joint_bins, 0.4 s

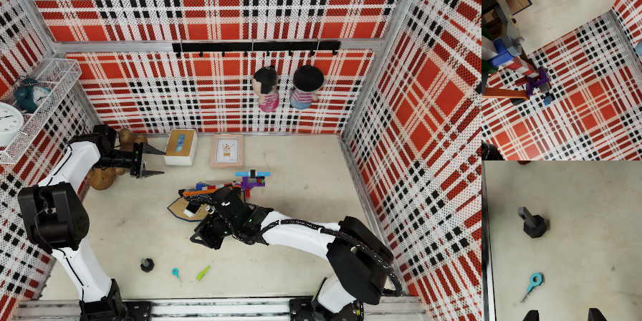R joints 54 88 52 -7 -26 -2, 188 69 147, 5 79 -61, 93 -26 -27, 31. L joints 7 109 94 -67 69 -68, 398 195 234, 16 -92 -37, 88 -4 47, 58. Camera -133 -64 879, 64 0 -77, -1 -100 -1

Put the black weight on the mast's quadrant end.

140 141 137 129 140 128 82 128 127 126 131 128 126 159
